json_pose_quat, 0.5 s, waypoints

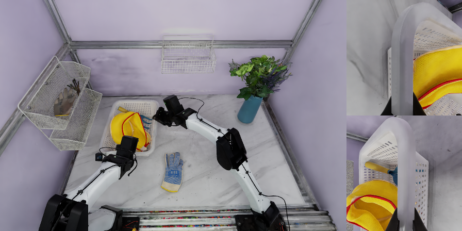R 492 149 107, 42 67 -61, -2 -67 -74, 16. L 298 302 89, 61 33 -72, 77 -4 64, 16. Camera -126 63 877, 64 -1 -77, -2 -100 0
{"right": {"position": [0.492, 0.149, 0.107], "rotation": [0.396, -0.892, 0.096, -0.194], "gripper": 0.016}, "left": {"position": [0.298, 0.302, 0.089], "rotation": [0.124, 0.627, 0.682, 0.356], "gripper": 0.016}}

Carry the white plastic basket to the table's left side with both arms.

{"right": {"position": [0.487, 0.146, 0.096], "rotation": [0.380, -0.902, 0.083, -0.188], "gripper": 0.000}, "left": {"position": [0.295, 0.305, 0.086], "rotation": [0.118, 0.621, 0.691, 0.351], "gripper": 0.000}}
